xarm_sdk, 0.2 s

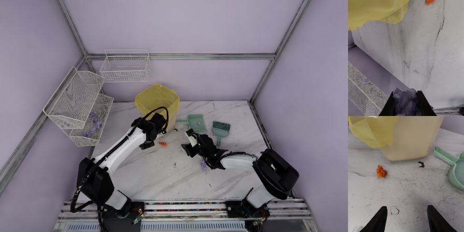R 323 -21 94, 64 55 -54, 64 -77 -2, 55. L 296 225 183, 37 37 -85, -80 -35 -49, 25. Camera -127 61 904, 63 -1 -78, -1 -100 0
right.set_servo_cartesian([323.0, -21.0, 94.4, -177.7, -57.5, 37.6])
right.set_gripper_position(500)
left.set_servo_cartesian([295.6, 224.9, 182.9, -149.9, 9.7, -61.0])
left.set_gripper_position(225)

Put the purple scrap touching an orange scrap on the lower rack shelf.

right.set_servo_cartesian([323.3, 15.3, 94.7, -178.6, -62.8, 42.3])
right.set_gripper_position(506)
left.set_servo_cartesian([301.4, 271.2, 209.9, -146.0, 21.8, -66.0])
left.set_gripper_position(30)
